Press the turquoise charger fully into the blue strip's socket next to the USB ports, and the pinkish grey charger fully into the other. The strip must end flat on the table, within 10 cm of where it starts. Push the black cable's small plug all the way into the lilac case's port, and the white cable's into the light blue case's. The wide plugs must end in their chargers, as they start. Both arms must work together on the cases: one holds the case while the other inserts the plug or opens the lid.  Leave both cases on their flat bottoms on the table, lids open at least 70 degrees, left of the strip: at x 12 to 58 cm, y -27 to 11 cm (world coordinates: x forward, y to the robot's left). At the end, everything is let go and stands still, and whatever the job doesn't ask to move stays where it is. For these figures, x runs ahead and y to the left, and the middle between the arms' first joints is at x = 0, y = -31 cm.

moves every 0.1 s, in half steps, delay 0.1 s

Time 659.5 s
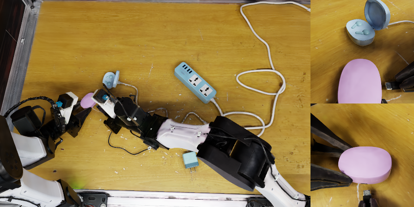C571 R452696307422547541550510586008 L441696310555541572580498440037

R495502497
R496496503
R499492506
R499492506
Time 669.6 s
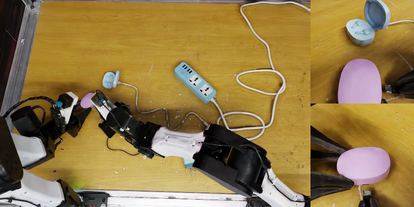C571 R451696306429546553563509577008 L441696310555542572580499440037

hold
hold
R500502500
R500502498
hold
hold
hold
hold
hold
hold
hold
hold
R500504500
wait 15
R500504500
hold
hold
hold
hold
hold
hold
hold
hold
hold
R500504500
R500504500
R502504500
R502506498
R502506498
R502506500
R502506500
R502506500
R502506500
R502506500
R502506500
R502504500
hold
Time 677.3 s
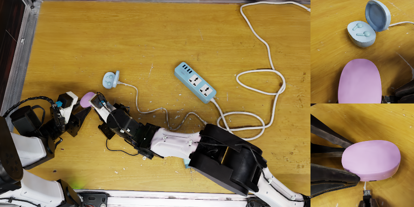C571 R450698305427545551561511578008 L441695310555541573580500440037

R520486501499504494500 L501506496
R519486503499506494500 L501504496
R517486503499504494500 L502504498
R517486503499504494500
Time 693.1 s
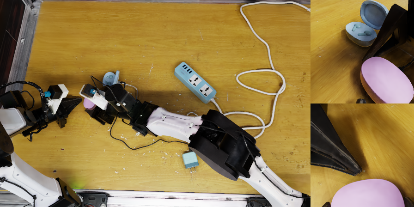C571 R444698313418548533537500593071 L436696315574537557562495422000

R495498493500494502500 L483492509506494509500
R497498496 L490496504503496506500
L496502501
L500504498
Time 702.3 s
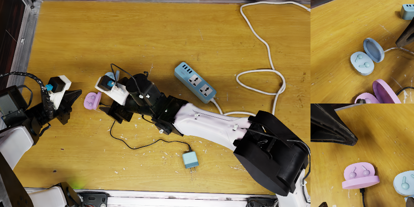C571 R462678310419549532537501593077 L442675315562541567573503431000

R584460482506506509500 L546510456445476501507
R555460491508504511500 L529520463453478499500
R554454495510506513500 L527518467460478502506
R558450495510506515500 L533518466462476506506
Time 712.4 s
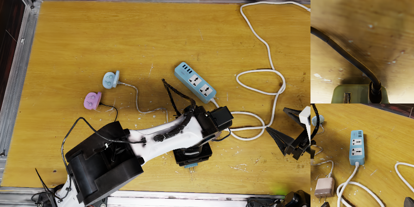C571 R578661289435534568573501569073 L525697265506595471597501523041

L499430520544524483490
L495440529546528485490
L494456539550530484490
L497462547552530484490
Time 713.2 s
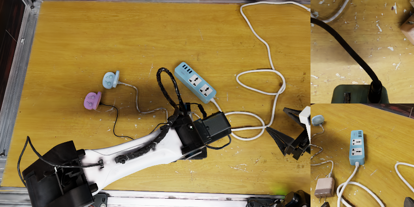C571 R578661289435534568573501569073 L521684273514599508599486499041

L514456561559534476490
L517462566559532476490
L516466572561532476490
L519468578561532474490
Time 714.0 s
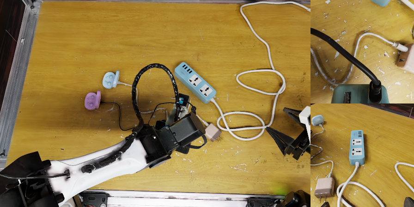C571 R578661289435534568573501569073 L517685288532585542592483464040

L531446590568532469490
L532440588570534467490
L534436586569534465490
L536440561554528471490
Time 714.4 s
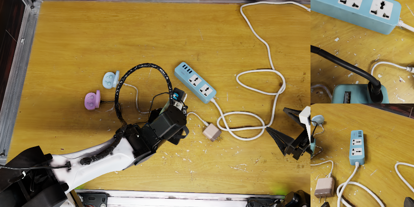C571 R578661289435534568573501569073 L515686299544571555585487449040

L537444553552528473490
L536444547550528474490
L526452549549526476490
L522452535539520480490
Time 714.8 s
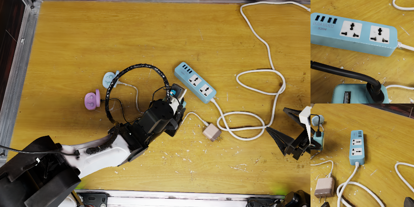C571 R578661289435534568573501569073 L516685307554558561579491439040

L525446528537520478490
L526442524535518478490
L520452525533516481490
L516460522532516483490
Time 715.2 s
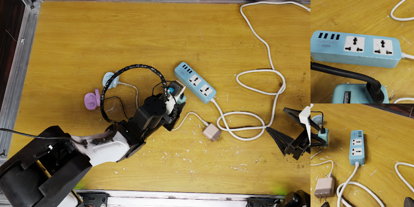C571 R578661289435534568573501569073 L516684311560549563575494434040

L513458520532516483490
L513456520534516482490
L515454516530514483490
L516454510526512486490
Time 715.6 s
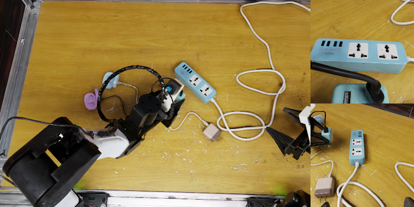C571 R578661289435534568573501569073 L516685315564544564572497430040

L515454504522510486490
L512456502520508487490
L511460502518506489490
L508464501517506489490
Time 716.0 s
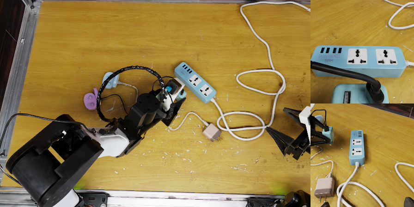C571 R578661289435534568573501569073 L517684315566540564570498429040

L507466503515504490490
L507470503513504490490
L507474505511502492490
L505480503507500495490
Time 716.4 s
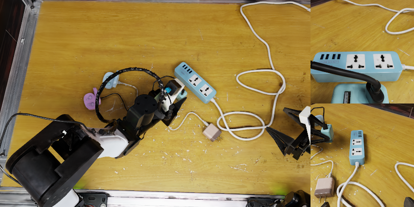C571 R578661289435534568573501569073 L518681315568535564568500427040

L502490502
L500496500
hold
hold
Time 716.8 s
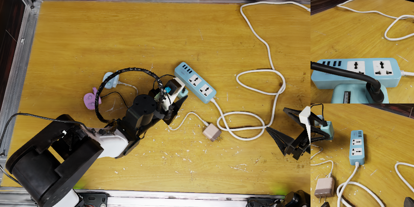C571 R578661289435534568573501569073 L518679315569532565568500427040

hold
L519504517
L538508532
L536506535
L536508537
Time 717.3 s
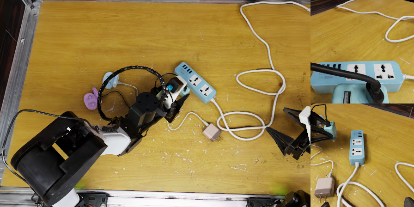C571 R578661289435534568573501569073 L521680318569532565568500427040

L533508531
L538512532
L531514529494498503490
L524514524494498503490
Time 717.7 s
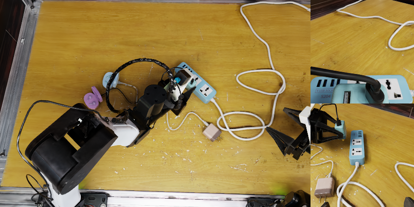C571 R578661289435534568573501569073 L525680323569531565568501427040

L520514521494498503490
L515512516
L512512514
L513510516
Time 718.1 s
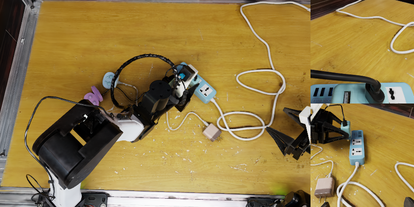C571 R578661289435534568573501569073 L528681326569532565568501427040

L513510520
L516510522
L513510516
L510510511
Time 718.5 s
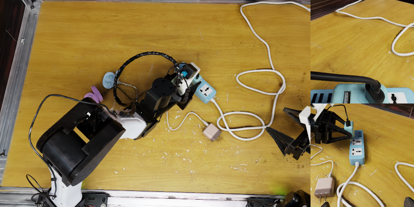C571 R578661289435534568573501569073 L529681328569532565568501427040

L505510507
L505508505
L505508505
L505508505
L505506505
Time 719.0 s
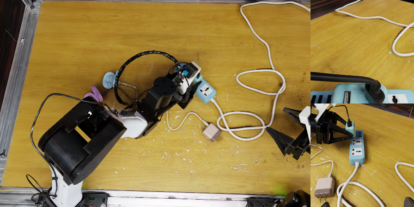C571 R578661289435534568573501569073 L530681329569532565568501427040

L503504504
hold
hold
L498504500
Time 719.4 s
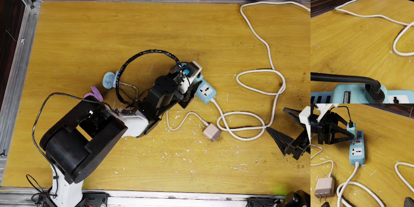C571 R578661289435534568573501569073 L530682329569533565568500427040

L496506503
L496508501
L496508501
L496504503
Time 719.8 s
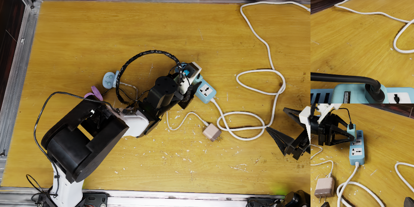C571 R578661289435534568573501569073 L530684329568535564568500427040

L494506503
L492508503
L490508504500500500490
L488510504
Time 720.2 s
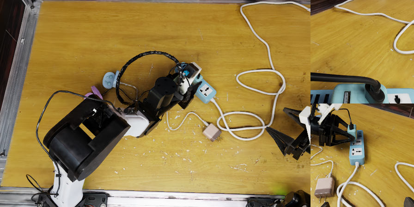C571 R578661289435534568573501569073 L531684329569533565568500427040

L486512504
L488512504
L488508504
L488508504
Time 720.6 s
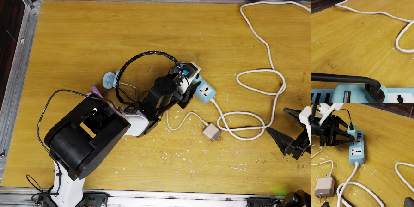C571 R578661289435534568573501569073 L530685330568534565569500427040

L488506504
L490506504
L490504502
L492508499500500502490
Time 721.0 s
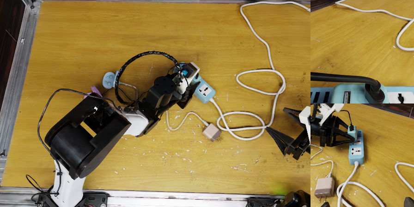C571 R578661289435534568573501569073 L530686330568535564569500427040

L493512497
L493516495498500502490
L493522493
L492524491497500505490
L490528489497500505490
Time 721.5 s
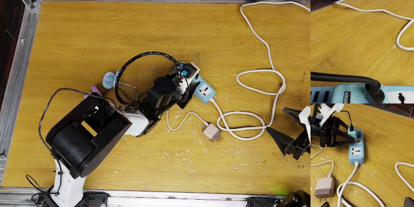C571 R578661289435534568573501569073 L530686330568534564569500427040

L490534487495500507490
L490536485493500507490
L487542484491500509490
L485546482489500510490
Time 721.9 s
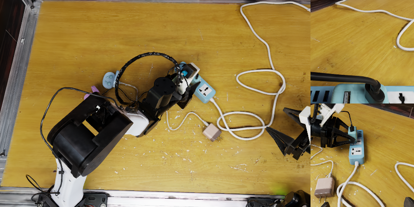C571 R578661289435534568573501569073 L530686330569534565569500427040

L483548484489500510490
L483554482488500512490
L481558481488500512490
L500500500500500500490
hold
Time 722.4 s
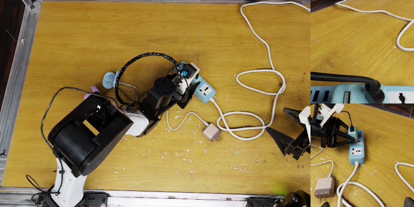C571 R578661289435534568573501569073 L530687330569533565569500427040

hold
L500504498
hold
L493524493495500505490
L486544488491500508490
L483570480486500512490
L478594475480500517490
L473614468476500524490
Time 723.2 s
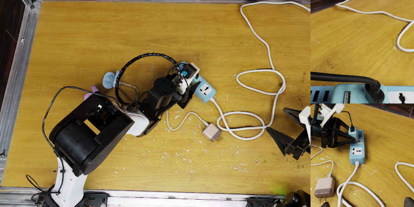C571 R578661289435534568573501569073 L530687330569532565569500427040

L468634463470500529490
L468630463465500534490
L466624465462500539490
L466624463463500536490
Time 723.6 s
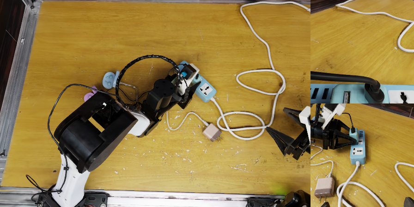C571 R578661289435534568573501569073 L531688331569531565569499428040

L461624460467500534490
L459622456472500529490
L459622456477500524490
L459622456479500522490
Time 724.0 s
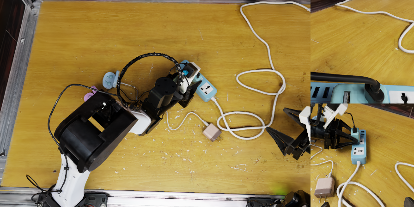C571 R578661289435534568573501569073 L531688332569531565569499428040

L459620456477500522490
L461622458471500531490
L463624457463502536490
L470592466471502531490
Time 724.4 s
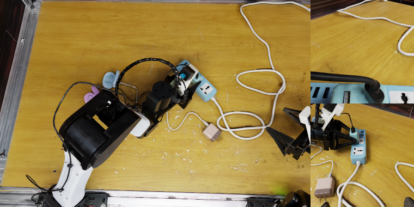C571 R578661289435534568573501569073 L531688331570526567569499428040

L478558475477502524490
L487528482486502516490
L494498491493502509490
L494502491495502509490
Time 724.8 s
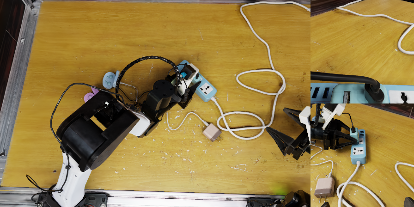C571 R578661289435534568573501569073 L531688331569529566569499428040

L495502493495500507490
L495502493497500507490
L495502493497500507490
L495502493497502507490
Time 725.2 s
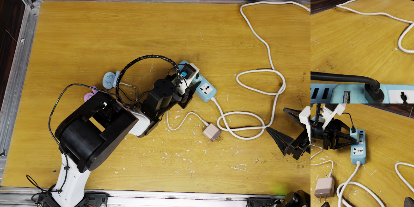C571 R578661289435534568573501569073 L531688331569530566569499428040

L495502493497502507490
L495502493
L495502495
L495502495
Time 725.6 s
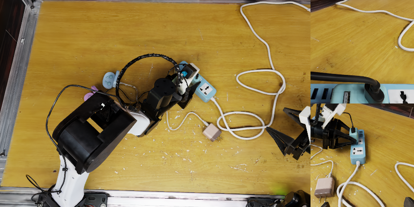C571 R578661289435534568573501569073 L530688331569532565569499428040

L497502496
L497502496
hold
hold
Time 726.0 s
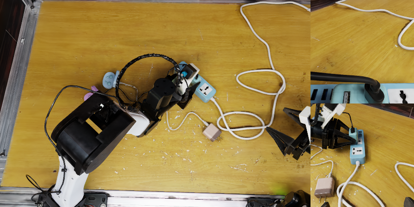C571 R578661289435534568573501569073 L530688330568533565569500428040

hold
hold
L500502500500500500514
L500502500500500500513
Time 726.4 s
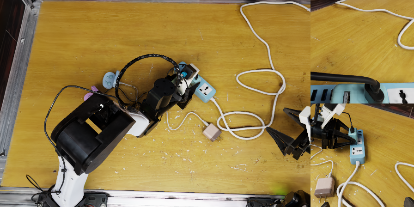C571 R578661289435534568573501569073 L530688330568533565569500427041

L502500500500500498509
L505492503
L505490503
L505490505
L498490498
L491490491
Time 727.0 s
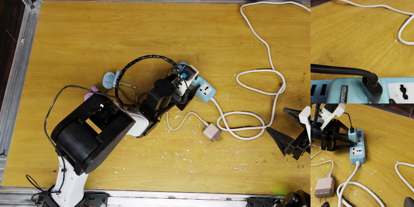C571 R578661289435534568573501569073 L529689330568535565569501427052

L474488474
L459482460
L471462460489490498500
L493444471477480496500
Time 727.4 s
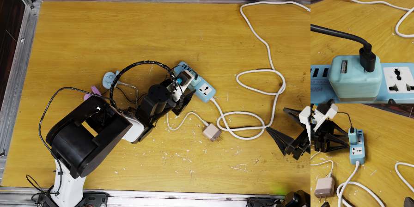C571 R578661289435534568573501569073 L525690325568536564569500427052

L511438482467472495500
L515458477459466496500
L509492478452462502500
L498520474446460507500
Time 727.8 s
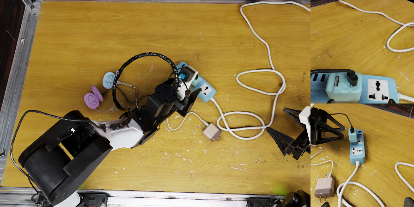C571 R578661289435534568573501569073 L528678321564540566575489435052

L494528473444460507500
L494522473446458507500
L496512472448458504500
L497506470450458504500
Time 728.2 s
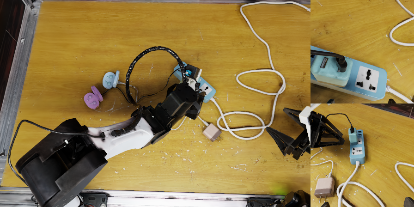C571 R578661289435534568573501569073 L530681317552558563584476452052

L495508468450458504500
L492512465450458504500
L492520463448458506505
L492528461447458509505
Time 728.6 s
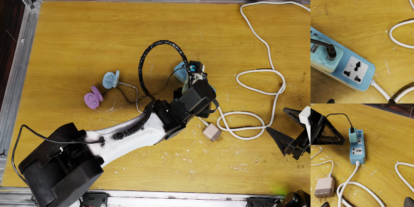C571 R578661289435534568573501569073 L534678313544569557590466473053

L492536461445460513500
L489540455445460513500
L488540451443462513500
L490536449443462511500
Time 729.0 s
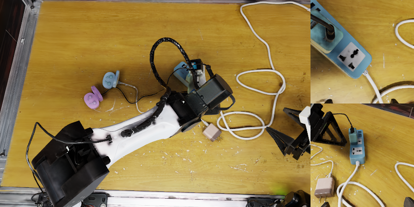C571 R578661289435534568573501569073 L536677310535581547592462497056

L494534448443464511500
L493532446443464511500
L493530442443464511500
L493530440443464511500
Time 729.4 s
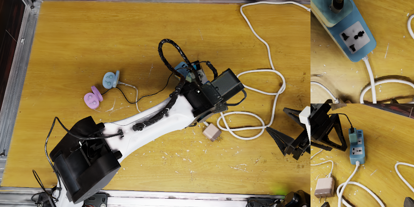C571 R578661289435534568573501569073 L539678306529590532591463520056

L493528440443464513500
L494526440441464513500
L493526440441464513505
L490524439441464513505
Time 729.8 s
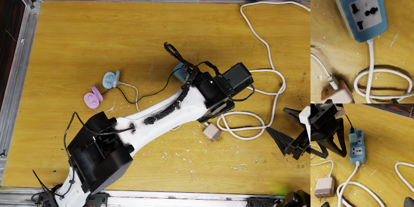C571 R578661289435534568573501569073 L542679301526595515586470542057

L488524439441464513500
L491522441441464513500
L491528443450468514500
L488532449458474515500
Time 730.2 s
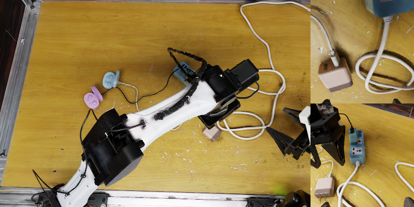C571 R578661289435534568573501569073 L545680295526597497578481559060

L485534458466480514500
L486532464472484513500
L491528469476486512500
L491528469478488512500
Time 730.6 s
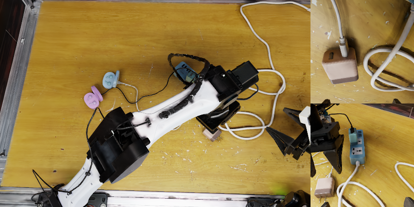C571 R578661289435534568573501569073 L546682291526596488573489567060

L491530471478488512500
L490528473480488511500
L486524478482492511500
L485522480486494512500
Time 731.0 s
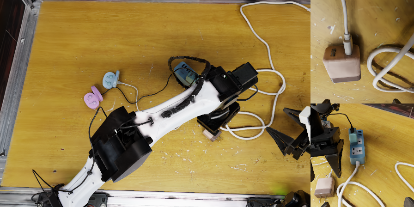C571 R578661289435534568573501569073 L547684290526595484570493571060

L485522482488496512500
L483522484488496512500
L483520484488496512500
L483520484490496512500
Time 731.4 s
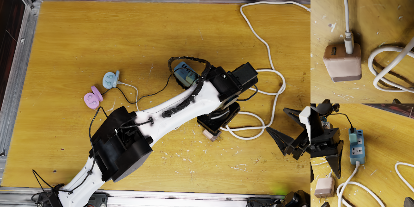C571 R578661289435534568573501569073 L547684289526595483570494571060

L486516486492496511500
L488508490493498507500
L493502493
L497498496
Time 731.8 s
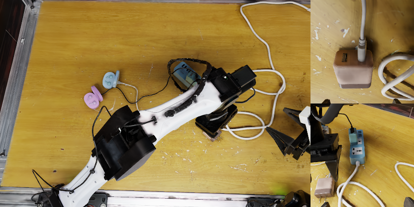C571 R578661289435534568573501569073 L545686288522595479569500573060

hold
hold
hold
hold
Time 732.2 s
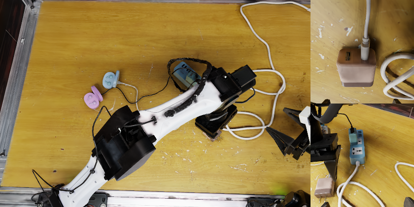C571 R578661289435534568573501569073 L545686287522595478569501573060

L496516499
L491528497
L487536496
L491524497
L501512504505502495495
L507506505505502493495
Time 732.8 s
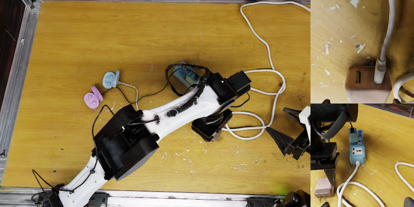C571 R578661289435534568573501569073 L542692286519595477569504572060

L505510503505502495500
L501512504503502495500
L500514502
L498516502
